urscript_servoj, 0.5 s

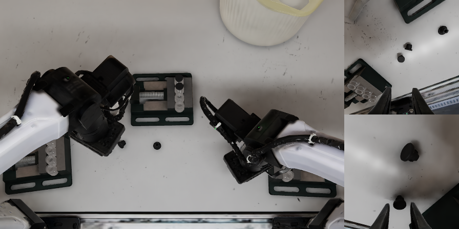R joints 47 83 40 -48 1 17, 143 -153 26, 1 -1 -100, 49 -87 1, 28. L joints -40 82 60 -68 0 -10, 180 153 114, 1 0 -100, -51 -86 -1, 28. Camera -34 3 878, 33 1 -94, 0 -100 -1
servoj([0.8206, 1.4520, 0.7059, -0.8320, 0.0133, 0.3026]) # right
rq_move(179) # right
servoj([-0.7009, 1.4309, 1.0550, -1.1865, -0.0073, -0.1700]) # left
rq_move(179) # left

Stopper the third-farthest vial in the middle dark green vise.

servoj([0.8206, 1.4688, 0.7058, -0.8192, 0.0133, 0.3033]) # right
rq_move(178) # right
rq_move(178) # left
